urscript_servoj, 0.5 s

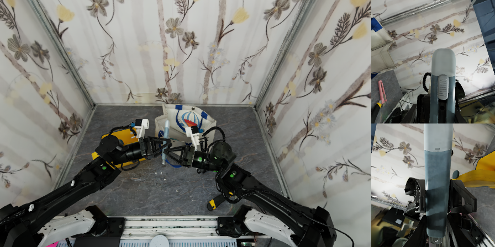R joints 45 56 40 21 -31 70, 179 4 350, 23 97 5, 36 -4 -93, 27. L joints -36 61 40 29 37 -77, 213 8 354, 25 -97 8, -33 0 94, 45. Camera -125 -43 891, 63 -2 -78, -1 -100 2
servoj([0.7926, 0.9789, 0.6914, 0.3584, -0.5466, 1.2264]) # right
rq_move(185) # right
servoj([-0.6338, 1.0714, 0.7017, 0.5005, 0.6479, -1.3423]) # left
rq_move(139) # left

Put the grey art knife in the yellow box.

servoj([0.7948, 0.9768, 0.6880, 0.3583, -0.5409, 1.2244]) # right
rq_move(255) # right
servoj([-0.6379, 1.0749, 0.7012, 0.5403, 0.6360, -1.3479]) # left
rq_move(255) # left
